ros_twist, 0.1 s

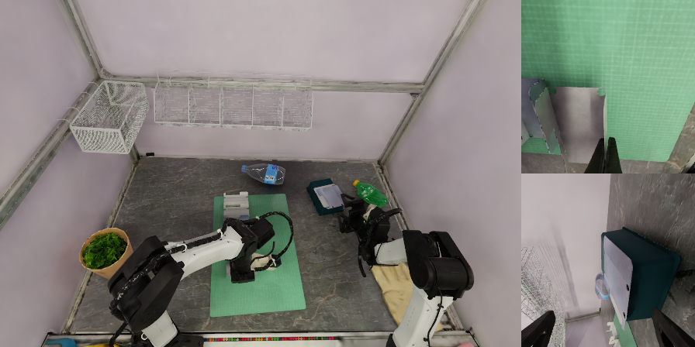R 486 -224 86, 89 36 -26, -25 -9 -96, 92. L 205 121 62, 1 -1 -100, -98 -20 0, 1. Camera -95 85 881, 66 1 -75, 7 -100 6

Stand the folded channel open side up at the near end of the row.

right_twist: {linear: {x: 0.000, y: 0.000, z: 0.000}, angular: {x: 0.00, y: 0.00, z: 0.00}}
right_gripper: {position: 0.092}
left_twist: {linear: {x: 0.029, y: 0.004, z: -0.024}, angular: {x: 0.01, y: -0.03, z: -0.01}}
left_gripper: {position: 0.000}
